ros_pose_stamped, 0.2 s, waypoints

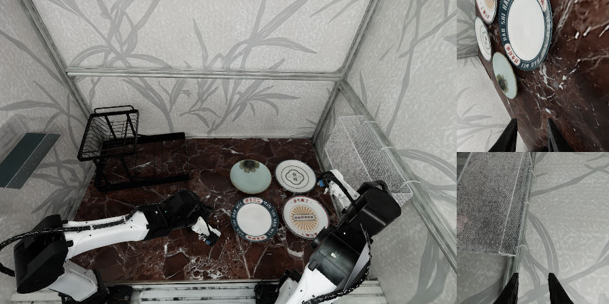R 155 -463 439, 69 -70 -17, 12 -12 98, 31. L 244 -44 129, 45 -58 -68, -41 54 -74, 32. Camera -136 -85 902, 66 -3 -75, -2 -100 3
right_pose: {position: {x: 0.1548, y: -0.4635, z: 0.4389}, orientation: {x: 0.708, y: 0.292, z: 0.243, w: 0.595}}
right_gripper: {position: 0.0315}
left_pose: {position: {x: 0.2439, y: -0.0445, z: 0.1286}, orientation: {x: -0.295, y: 0.867, z: -0.380, w: 0.131}}
left_gripper: {position: 0.0316}

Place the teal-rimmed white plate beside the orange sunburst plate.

finished: true
